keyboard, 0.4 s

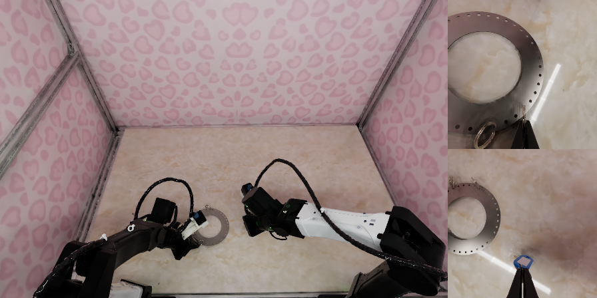R 76 802 368, -30 87 40, 88 10 46, 3. L -106 861 309, 59 80 11, 49 -24 -84, 2. Camera 879, -1 77 64, 100 1 0

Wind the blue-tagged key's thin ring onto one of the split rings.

R> a37 r4 s21 i6 e2 j7 x3 L> d1 w21 k2 q4 l2 x2
